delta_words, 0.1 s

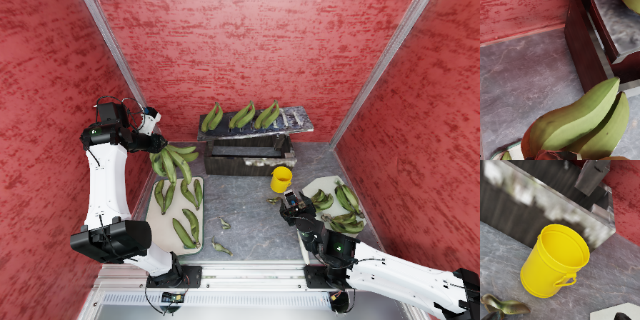R 210 596 292, -9 29 95, 87 -44 22, 65. L -302 452 457, 21 70 68, 96 -1 -29, 25. Camera 797, 1 77 63, 100 -1 0

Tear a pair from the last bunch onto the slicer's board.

R left 26 up 24 tipaway 1 ccw 5 tipleft 10 close 1 L right 46 down 11 near 21 tipnear 5 cw 2 tipright 5 close 10
